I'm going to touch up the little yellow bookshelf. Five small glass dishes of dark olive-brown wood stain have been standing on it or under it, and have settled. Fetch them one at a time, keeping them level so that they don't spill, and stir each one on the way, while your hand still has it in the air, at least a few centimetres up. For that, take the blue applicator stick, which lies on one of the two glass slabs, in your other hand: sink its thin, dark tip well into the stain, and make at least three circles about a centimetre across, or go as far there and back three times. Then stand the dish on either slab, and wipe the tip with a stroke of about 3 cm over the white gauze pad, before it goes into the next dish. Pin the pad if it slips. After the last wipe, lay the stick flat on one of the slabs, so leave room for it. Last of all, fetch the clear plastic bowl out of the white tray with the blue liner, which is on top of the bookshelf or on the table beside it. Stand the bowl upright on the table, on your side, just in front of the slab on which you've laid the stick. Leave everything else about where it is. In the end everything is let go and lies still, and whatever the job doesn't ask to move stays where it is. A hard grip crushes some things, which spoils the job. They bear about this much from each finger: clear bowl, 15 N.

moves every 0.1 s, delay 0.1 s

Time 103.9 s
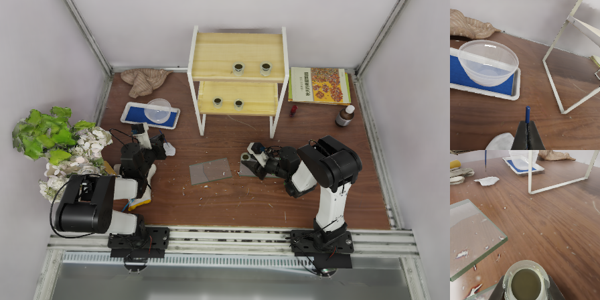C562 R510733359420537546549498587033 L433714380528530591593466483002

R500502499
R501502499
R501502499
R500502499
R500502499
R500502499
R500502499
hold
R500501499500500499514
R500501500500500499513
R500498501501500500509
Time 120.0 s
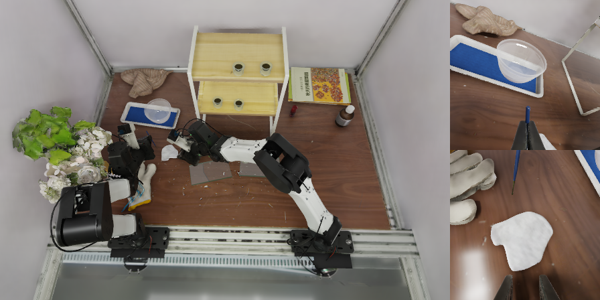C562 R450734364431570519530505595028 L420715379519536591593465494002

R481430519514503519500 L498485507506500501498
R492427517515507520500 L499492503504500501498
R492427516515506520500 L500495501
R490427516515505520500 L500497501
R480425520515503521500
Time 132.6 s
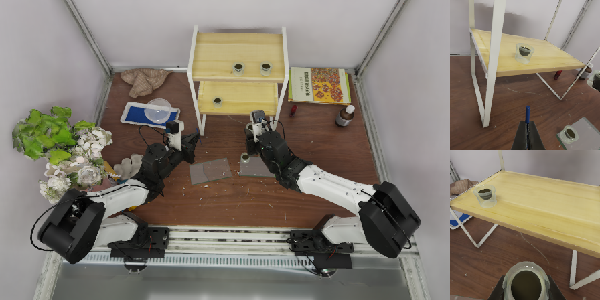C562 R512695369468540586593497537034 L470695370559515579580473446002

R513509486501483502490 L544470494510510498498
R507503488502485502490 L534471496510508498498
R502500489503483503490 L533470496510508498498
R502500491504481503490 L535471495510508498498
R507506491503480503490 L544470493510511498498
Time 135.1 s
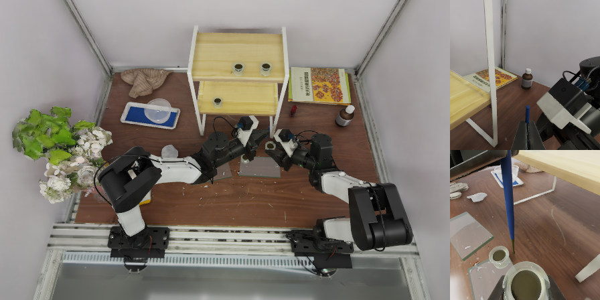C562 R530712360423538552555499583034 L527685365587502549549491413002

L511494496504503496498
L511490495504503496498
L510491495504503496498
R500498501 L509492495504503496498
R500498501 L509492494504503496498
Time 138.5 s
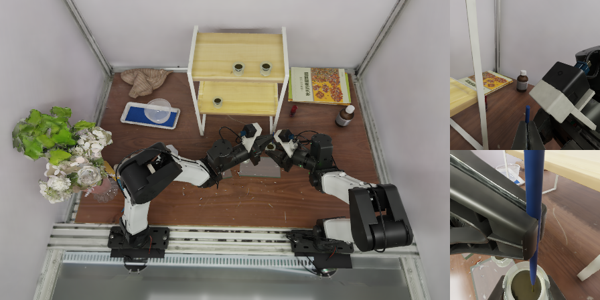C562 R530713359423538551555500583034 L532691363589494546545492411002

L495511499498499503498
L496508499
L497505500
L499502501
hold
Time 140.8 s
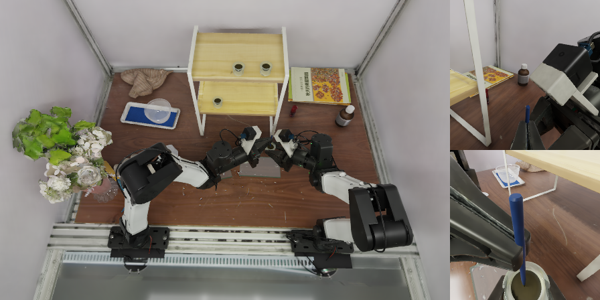C562 R530712359423538551555499583034 L531694363589498546546496411002

L500496502502500500498
L500496502492500494498
L500496502484501490498
L500496502483501490498
L500496502485501491498
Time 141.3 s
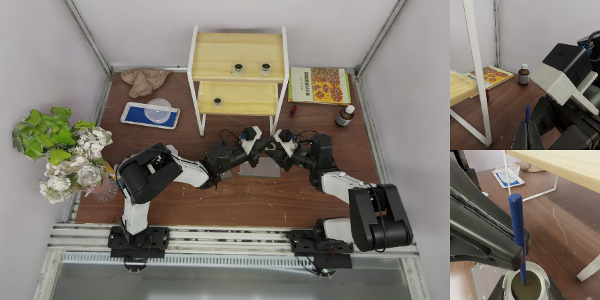C562 R530712359423538551555499583034 L531694363589498546546493411002

L500496502496500497498
L500496502506500502498
L500496502514500506498
L500496502518499508498
L500496502512500505498
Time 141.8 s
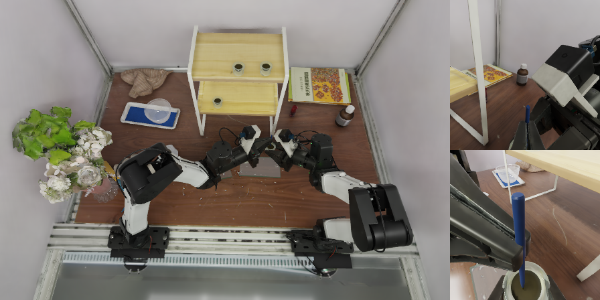C562 R530712359423538551555499583034 L531694363589498546546492411002

L500495502505500501498
L500495502494500495498
L500496502485501490498
L500496502484501490498
L500496502485501491498
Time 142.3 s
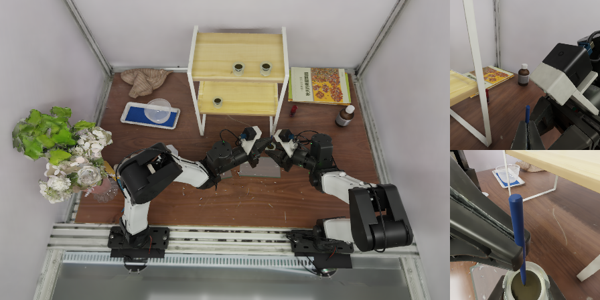C562 R530712359423538551555499583034 L531694363589498546546492411002

L500495502496500496498
L500496502506500502498
L500496502514500506498
L500495502518499508498
L500495502512500505498
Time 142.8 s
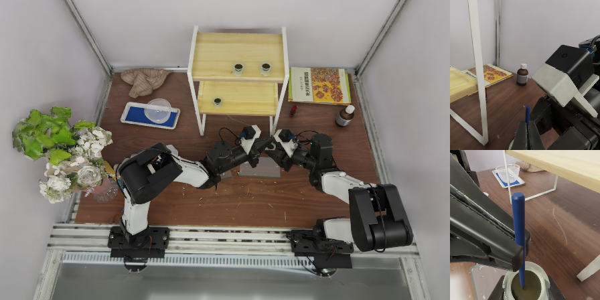C562 R530712359423538551555499583034 L531694363589498546546492411002

L500496502505500501498
L500496502494500495498
L500495502485501490498
L500496502484501490498
L500496502486501491498
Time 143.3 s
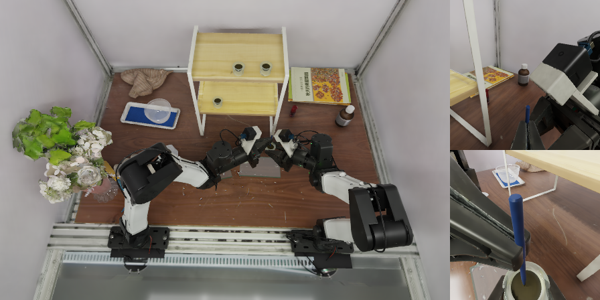C562 R530712359423538551555499583034 L531694363589498546546492411002

L500496502496500496498
L500496502506500502498
L500495502513500506498
L500496502518499508498
L500496502512500505498
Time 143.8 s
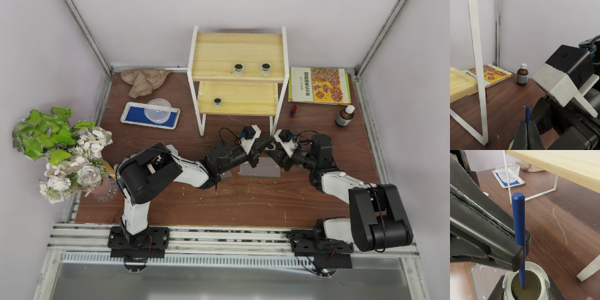C562 R530712359423538551555499583034 L531694363589498546546492411002

L500495502505500501498
L500496502494500495498
L500495502485501491498
L500496502484501490498
L499496502486501491498
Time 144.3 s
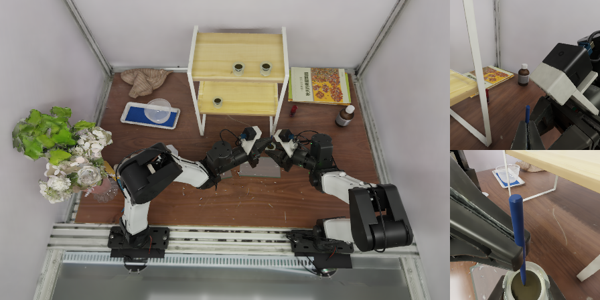C562 R530712359423538551555499583034 L531694363589498546546490412002

L500495502496500496498
L500495502506500502498
L500495502513500506498
L500495502518499508498
L500495502512500505498
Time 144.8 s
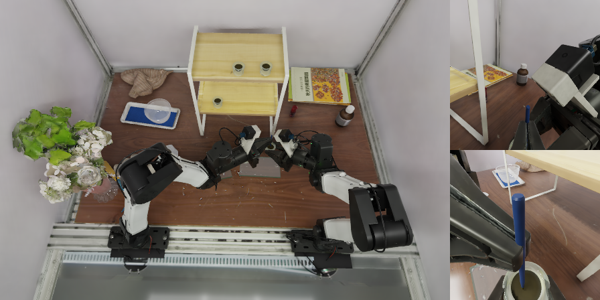C562 R530712359423538551555499583034 L531694363589498546546492411002

L500495502505500501498
L500487502498500497498
L500478502493500494498
L500463502493500495498
L500449502495500495498
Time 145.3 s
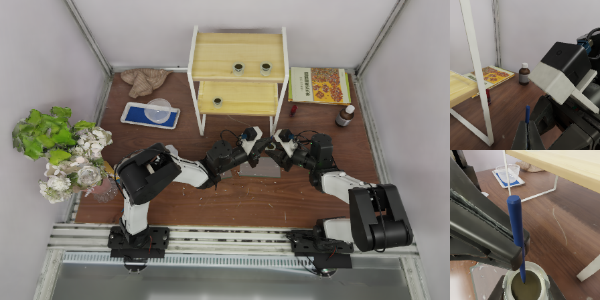C562 R530712359423538551555499583034 L531693363589499546546497411002

L500454502497500496498
L500470502497500498498
L500494502496500501498
L501505502496500502498
L500503502497500501498
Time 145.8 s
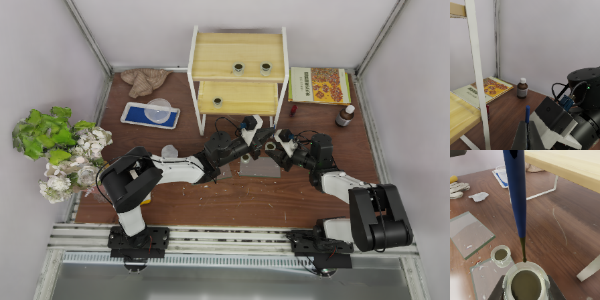C562 R530712359423538551555499583034 L531679363589496546546494411002

L500499502
L500498502
L500497502
L500496502
L500496502
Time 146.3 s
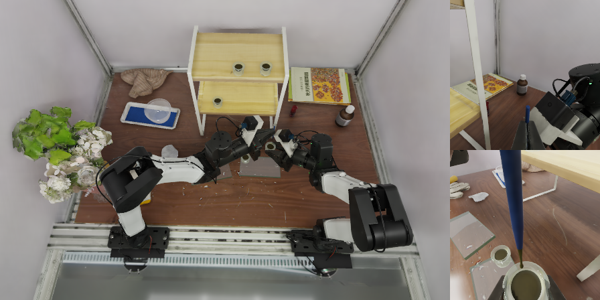C562 R530712359423538551555499583034 L531680363589498546546493411002

L500496502
L500497501
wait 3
L493498496
R499501499 L485496492
R495504495 L471496488499499500498
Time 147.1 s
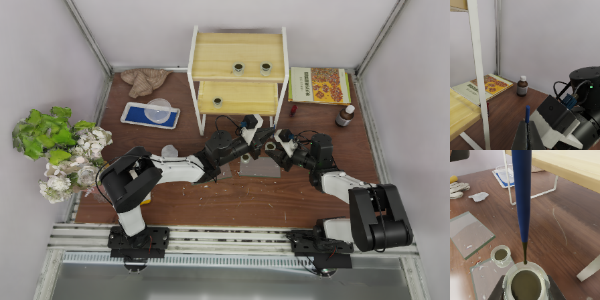C562 R530712359423538551555499583034 L531679363589497546546492412002

R491506492500499500490 L460501486498498500498
R489509489 L462506487497498501498
R486515483498498500490 L462513493495495502498
R483519480 L462518498494493502498
R480520478498499500490 L458524502492491502498
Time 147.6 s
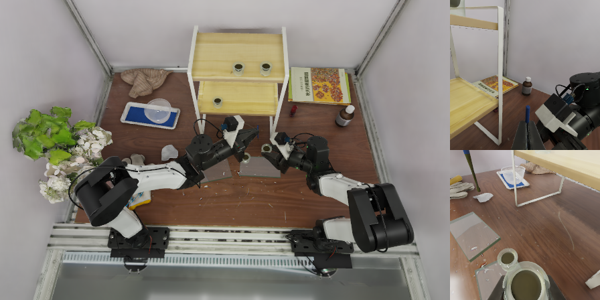C562 R525714356421537549552497585034 L515676360586496551550490414002

R481521480498499500490 L456526506491490502498
R483519483 L455527508491488502498
R484518486500501500490 L455527509491488502498
R490512489 L467523505492491502498
R494513494 L467523506492490502498
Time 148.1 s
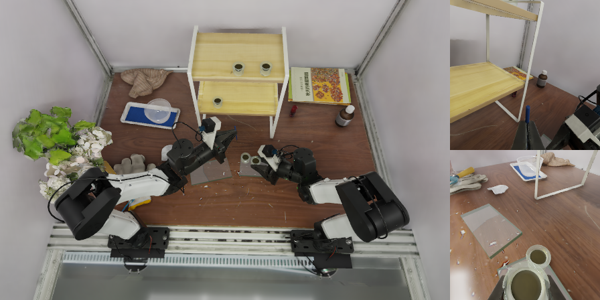C562 R517721348419539544548499588034 L499681363579500562561484422002

R496514497 L465525506492490502498
R494520496500502501490 L457529507491488502498
R496515496 L467526505492490502498
R498510498 L468525504491491502498
R499508500502501502490 L465525505491490502498
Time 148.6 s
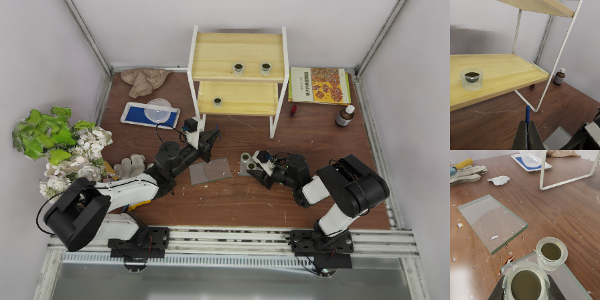C562 R514728348420540545549499587034 L485686367570505572571478433002

R499513499 L457529507490488502498
R500512497 L468527504491491503498
R500506497 L469528503491492503498
R499502497 L466529503490491502498
R500504497 L458531504490489502498
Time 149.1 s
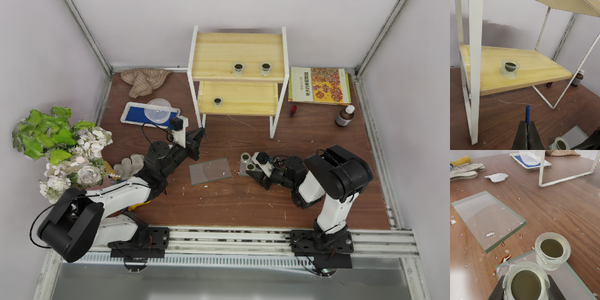C562 R514731348420539545549499587034 L472690371559510580579474444002

R501506496 L469527501491493502498
R501505496 L471527500491494502498
R501503496 L469528500490494502498
R502504495 L462531502489491501498
R502504495 L473528499490494501498
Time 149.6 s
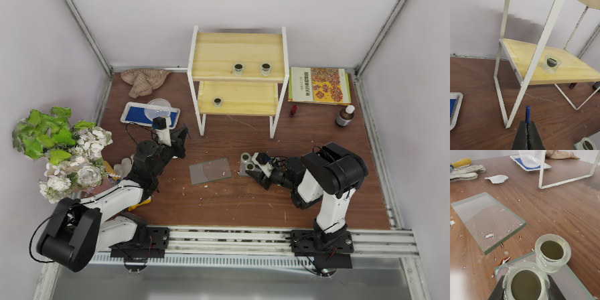C562 R513732349419537546549497587034 L454695375545517588587471461002

R502505495 L474529498490495501498
R502505495 L472530499490495501498
R501504496 L464531501490493501498
R501502498 L476527498492496501498
L482530497492499500498
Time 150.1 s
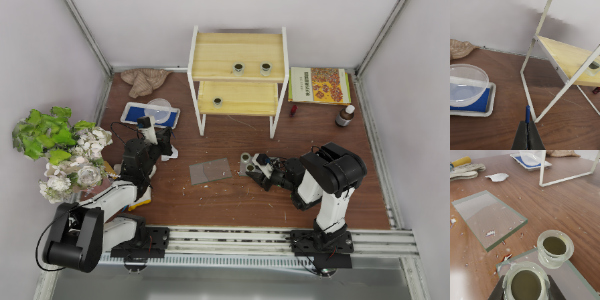C562 R514733348420538546549499587034 L442699378534523591591468474002

L486532496493501500498
L484531497493500501498
L487524497496501501498
L492517497
L496514496
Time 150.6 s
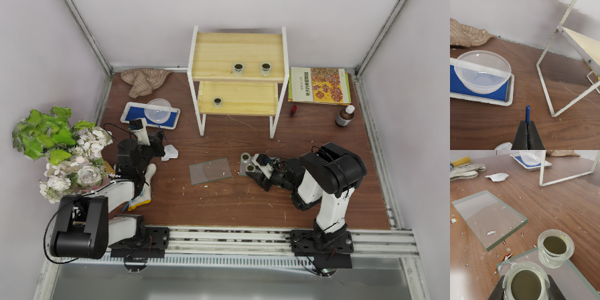C562 R514733348420538546549499587034 L433707379530529591592466481002

L499514495499503501498
L499513495500503501498
L498514496499503502498
L497516495499503502498
L497515495499503502498
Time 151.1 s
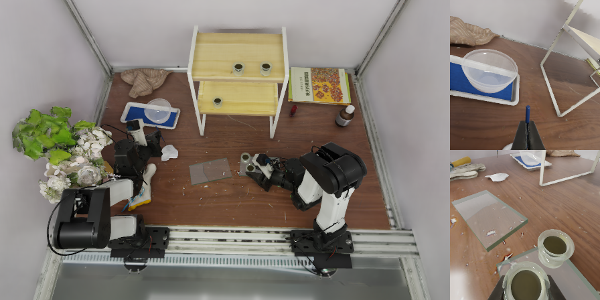C562 R514733348420538546549499587034 L430709380530529591592466481002

L498514495500503501498
L501513495499503501498
L503510494500503501498
L504508494500503502498
L504509494499503502498
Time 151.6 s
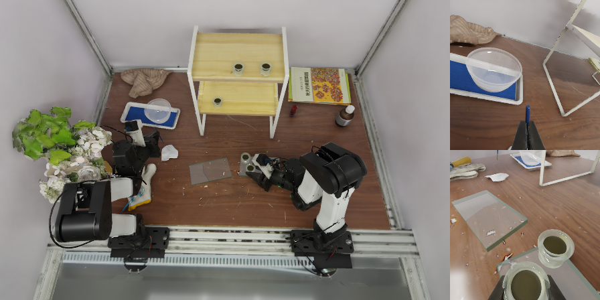C562 R514733348420538546549499587034 L429711380530529591592465481002

L503510494498503502498
L503509495
L502506496
L501504498
hold
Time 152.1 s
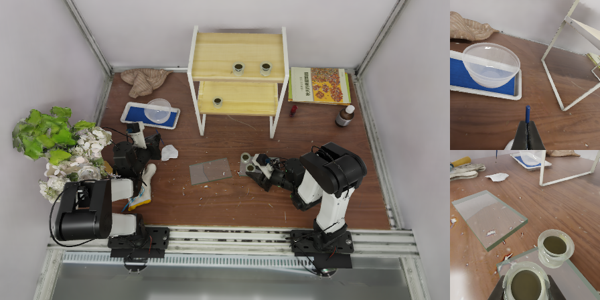C562 R514733348420538546549499587034 L430713379532530590592467479002

hold
hold
hold
R500501499500500500514
R500501499500500500513
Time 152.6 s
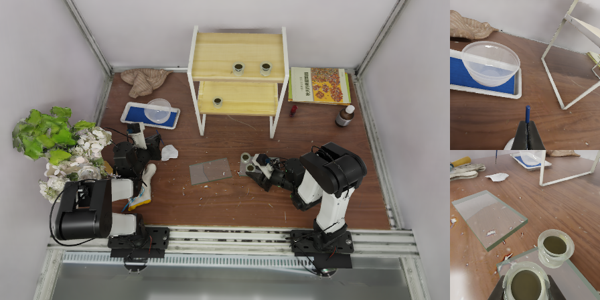C562 R514733347420538546549499587037 L430713379532531590592467478002

R500500500500500500510
hold
R499498501
R499498501
R499498501
R499498501
R500497501
R501497500
R504493498
R508488496
R510476494
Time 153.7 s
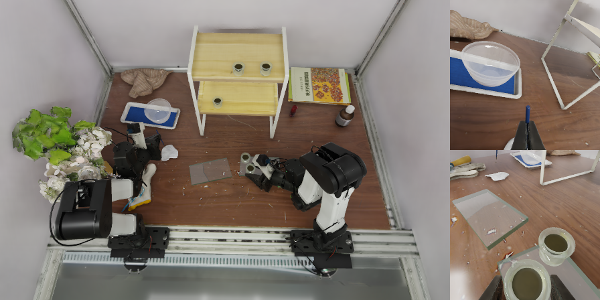C562 R514732347420538546549499587046 L430713379532531590592467478002

R512469492
R501468493497498498500
R492476493493497495500
R477497498488496492495
R466509503487496491495
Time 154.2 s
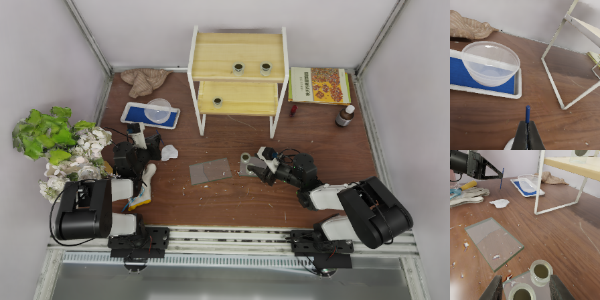C562 R514713347418530549549493587045 L430713379532531590592467478002

R465516506489498490500
R465516509491499491495
R464510512493500493495
R461506515495500494500
R472506512496500495500
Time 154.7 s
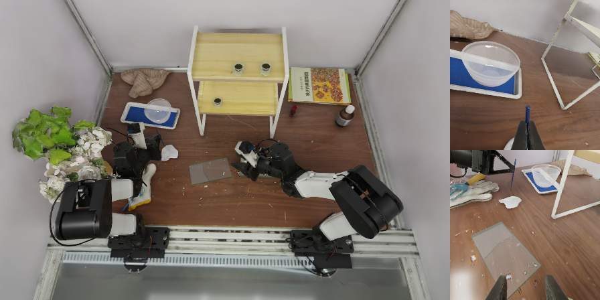C562 R498715350418541540542497591038 L430713379532531590592467478002

R472506511496500495500
R469506511496500495500
R460505512496498495500
R470505509497499496500
R471506510496499495492
